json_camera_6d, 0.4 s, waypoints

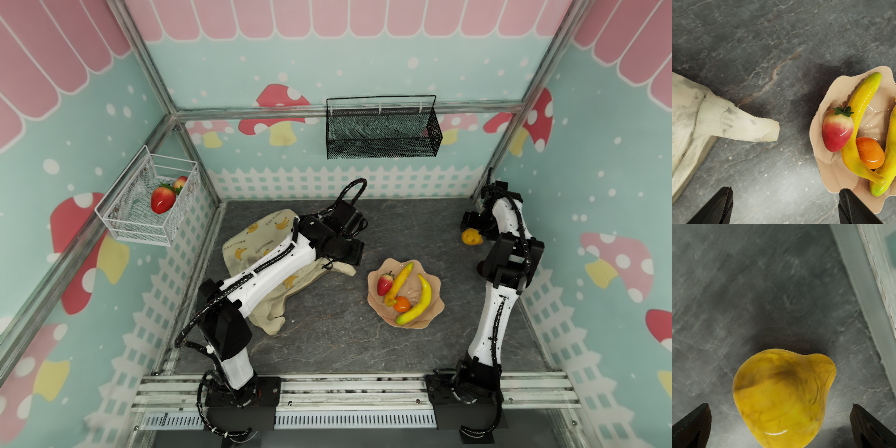R 527 35 1050, 8 44 89, 90 35 -26, 88. L 35 86 814, 30 26 92, 92 18 -35, 66. Camera 903, -1 -63 -77
{"right": {"position": [0.527, 0.035, 1.050], "rotation": [0.425, -0.825, 0.371, 0.901, 0.348, -0.259], "gripper": 0.088}, "left": {"position": [0.035, 0.086, 0.814], "rotation": [0.258, -0.948, 0.186, 0.920, 0.182, -0.348], "gripper": 0.066}}

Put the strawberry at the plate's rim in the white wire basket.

{"right": {"position": [0.497, 0.037, 0.969], "rotation": [0.220, -0.897, 0.382, 0.975, 0.189, -0.118], "gripper": 0.089}, "left": {"position": [0.095, 0.110, 0.834], "rotation": [0.244, -0.939, 0.241, 0.935, 0.162, -0.316], "gripper": 0.068}}
